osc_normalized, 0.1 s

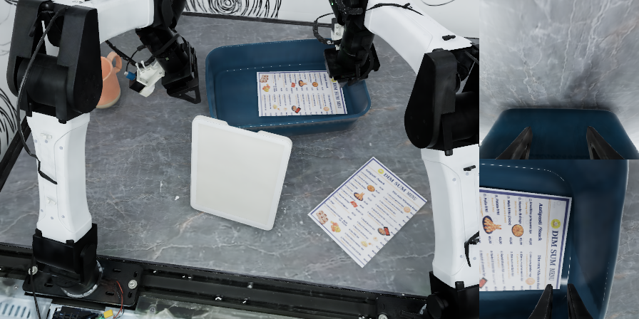R 488 -150 66, 19 -7 -98, 23 -97 11, 17. L 428 184 61, 6 -34 -94, 97 23 -2, 55. Camera -141 9 708, 52 7 -85, 13 -99 0

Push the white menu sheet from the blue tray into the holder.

[0.001, -0.001, -0.002, 0.003, -0.008, -0.003, 0.64, 0.000, 0.000, 0.000, 0.000, 0.000, 0.000, -0.23]
